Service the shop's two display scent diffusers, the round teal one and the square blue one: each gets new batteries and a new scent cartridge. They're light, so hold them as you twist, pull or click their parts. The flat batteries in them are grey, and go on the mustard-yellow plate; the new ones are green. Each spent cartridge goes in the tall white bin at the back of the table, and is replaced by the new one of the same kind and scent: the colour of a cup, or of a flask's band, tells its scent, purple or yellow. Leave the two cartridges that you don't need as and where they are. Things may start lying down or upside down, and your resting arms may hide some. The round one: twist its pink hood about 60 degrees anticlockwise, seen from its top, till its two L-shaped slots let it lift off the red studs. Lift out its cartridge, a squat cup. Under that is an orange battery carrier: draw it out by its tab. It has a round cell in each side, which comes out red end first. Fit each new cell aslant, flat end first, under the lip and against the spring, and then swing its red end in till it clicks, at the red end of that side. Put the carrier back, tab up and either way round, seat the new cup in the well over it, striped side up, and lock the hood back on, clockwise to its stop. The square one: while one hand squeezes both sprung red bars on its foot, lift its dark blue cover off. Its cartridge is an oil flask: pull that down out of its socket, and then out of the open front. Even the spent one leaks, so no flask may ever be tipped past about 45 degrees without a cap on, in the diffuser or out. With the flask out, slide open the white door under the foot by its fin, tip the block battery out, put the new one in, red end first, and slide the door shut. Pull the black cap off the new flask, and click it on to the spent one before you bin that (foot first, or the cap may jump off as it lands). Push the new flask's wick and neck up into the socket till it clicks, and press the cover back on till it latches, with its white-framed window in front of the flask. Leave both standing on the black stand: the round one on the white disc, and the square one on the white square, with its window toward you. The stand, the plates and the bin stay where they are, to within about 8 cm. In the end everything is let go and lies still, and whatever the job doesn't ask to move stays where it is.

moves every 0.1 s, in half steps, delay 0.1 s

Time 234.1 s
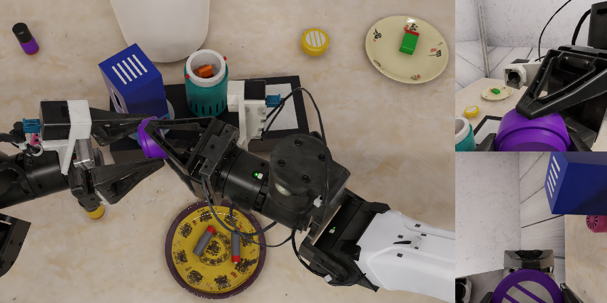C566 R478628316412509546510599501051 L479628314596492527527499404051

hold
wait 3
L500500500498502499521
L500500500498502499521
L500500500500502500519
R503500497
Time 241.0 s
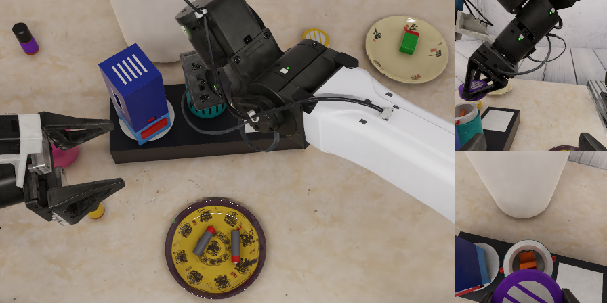C566 R495637349476572565594501534051 L468629310596492526526499403071

hold
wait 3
R493508508501504503490
R491516514501506503490
R490522518501510503490
R491512516501508503490
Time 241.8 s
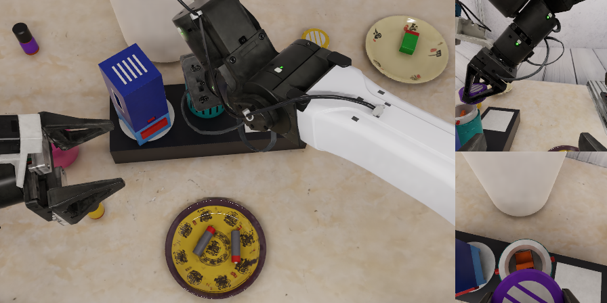C566 R495640350479573565595498532051 L468629310596492526526499403071

R491504516503510505490
R491498516504510508490
R491502514504510508490
R489508513502510507490
R489510515503508505490
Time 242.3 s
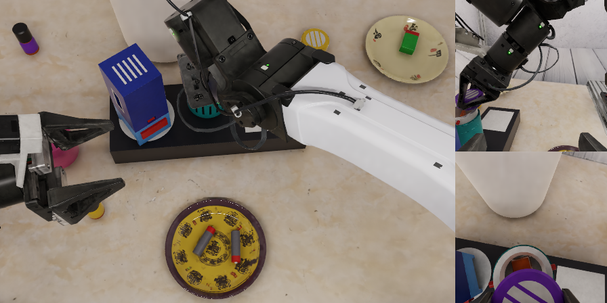C566 R495642352482573566596498528051 L468629310596492526526499403071

R489504513504508506490
R491498508504506506490
R492494506504504508490
R491494503502502507490
R491494501502502507490
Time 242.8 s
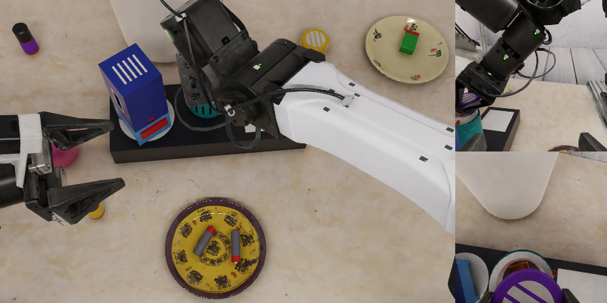C566 R494644354484573566597497526051 L468629310596492526526499403071

R491494501503502505490
R491496501
R494498500
R496498501
hold
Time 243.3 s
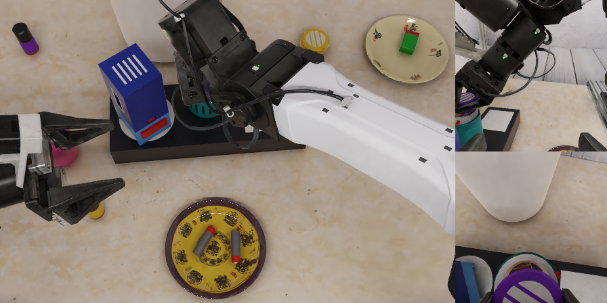C566 R493643354483572567597500525051 L468629310596492526526499403071

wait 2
R501502498
R499502497
R497502503
R497504509
R495504515
R498504518
R500502513
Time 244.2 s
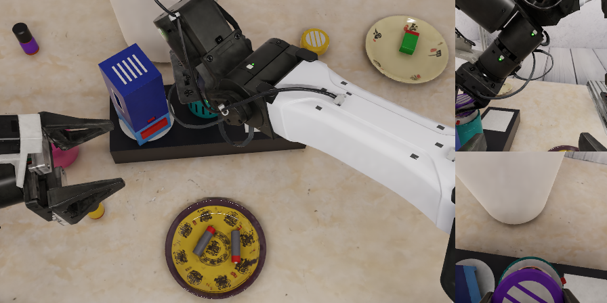C566 R492644355483572568597500525051 L468629310596492526526499403071

R504500508
R503506503
R505512504
R503514503
R506520502
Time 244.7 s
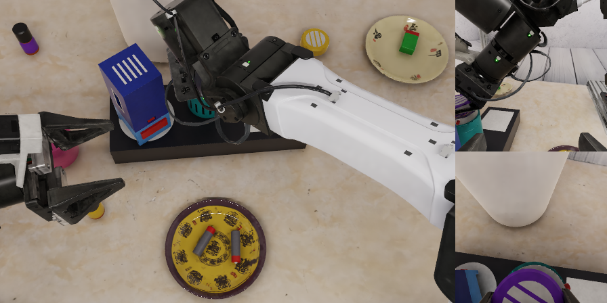C566 R491644356483571568597500525051 L468629310596492526526499403071

R506528500
R509532499
R509532497495500496490
R512530496493500496490
R512526496495500496490
